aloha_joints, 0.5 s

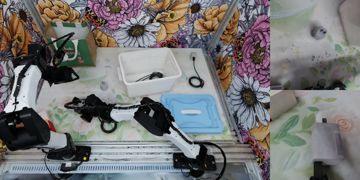R joints 67 141 95 16 -9 -4, 213 307 30, 18 85 -49, 98 -21 0, 8. L joints 18 79 74 -65 30 10, 302 314 214, 44 -40 -81, -7 -91 41, 55. Camera -162 -7 844, 55 2 -83, 6 -100 2
[0.322, 1.377, 1.298, -1.139, 0.531, 0.178, 0.58, 1.176, 2.464, 1.660, 0.280, -0.159, -0.068, 0.09]

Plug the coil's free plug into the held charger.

[0.285, 1.318, 1.285, -0.933, 0.397, 0.309, 0.59, 1.190, 2.718, 2.114, 0.126, -0.046, -0.017, 0.00]
